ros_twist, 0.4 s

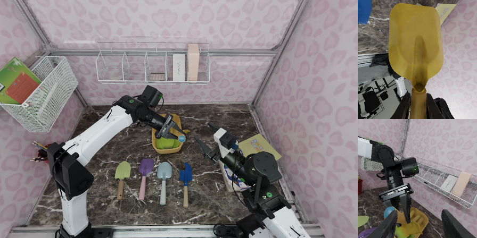R 252 -143 372, 73 67 15, 63 -74 25, 61. L 313 -70 266, -23 -82 -53, 64 -53 55, 20. Camera -45 -59 803, 64 -1 -77, -1 -100 0

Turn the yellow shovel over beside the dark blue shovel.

right_twist: {linear: {x: 0.022, y: -0.022, z: 0.190}, angular: {x: -0.20, y: 1.02, z: -0.52}}
right_gripper: {position: 0.062}
left_twist: {linear: {x: -0.116, y: -0.138, z: -0.195}, angular: {x: 0.97, y: -0.98, z: -0.39}}
left_gripper: {position: 0.000}
